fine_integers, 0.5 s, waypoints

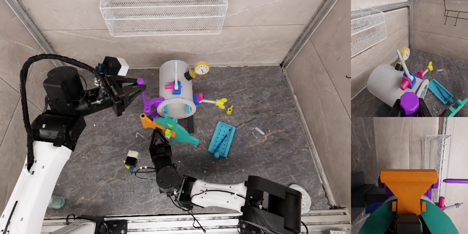R 292 83 205, 98 21 0, 0 0 100, 22. L 362 118 388, 49 -84 -23, -86 -51 -1, 17. Camera 33 30 838, 45 -2 -89, -4 -100 0
29200,8333,20499,11100,13604,13614,2193,36231,11783,38766,17936,-10412,14353,1652

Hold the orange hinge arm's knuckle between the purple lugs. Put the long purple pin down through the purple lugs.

29625,8012,20190,11066,13618,13611,1074,36265,11813,38749,17957,-10404,14365,112
